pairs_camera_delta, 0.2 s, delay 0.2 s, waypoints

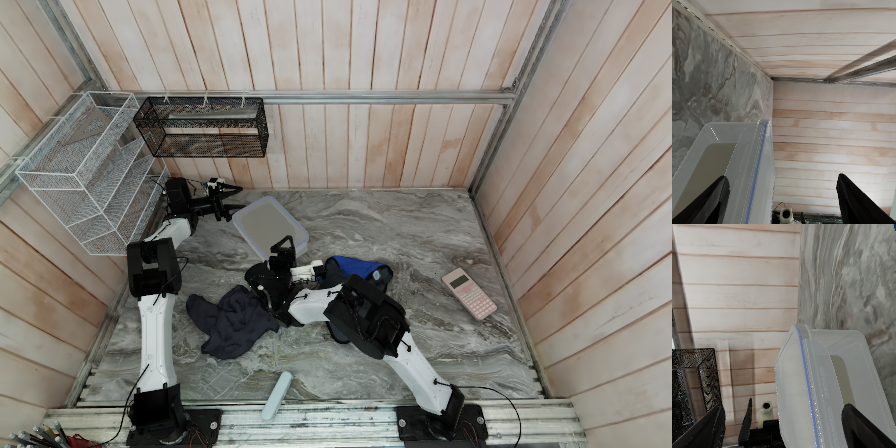R -131 75 950, 13 -65 75, 0 76 65, 81. L -308 -82 1077, 94 -22 25, 4 -67 -74, 78. Camera 890, 0 -63 -78

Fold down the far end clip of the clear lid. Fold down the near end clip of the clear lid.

R: position x=-3 y=+0 z=+1 rotation rx=-0.3 ry=-1.5 rz=-0.5 grip=+15 | L: position x=-1 y=-3 z=-5 rotation rx=+0.9 ry=+0.0 rz=+0.4 grip=+18
